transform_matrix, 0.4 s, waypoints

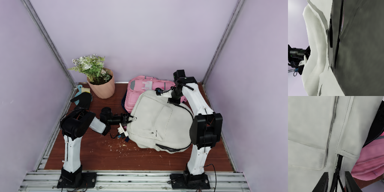R 423 -228 183, 29 19 -94, 95 -17 26, 24. L 330 4 99, 7 -100 -5, 30 7 -95, 29. Camera -120 -71 876, 64 2 -77, 1 -100 -1
right matrix: 0.113 0.949 0.293 0.423 0.966 -0.174 0.190 -0.228 0.231 0.262 -0.937 0.183; gripper: 0.024
left matrix: -0.953 0.296 0.069 0.330 -0.050 0.071 -0.996 0.004 -0.300 -0.953 -0.053 0.099; gripper: 0.029

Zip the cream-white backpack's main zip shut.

right matrix: 0.103 0.949 0.297 0.425 0.968 -0.164 0.188 -0.227 0.227 0.268 -0.936 0.181; gripper: 0.000
left matrix: -0.950 0.303 0.074 0.330 -0.055 0.070 -0.996 0.004 -0.307 -0.950 -0.050 0.099; gripper: 0.000
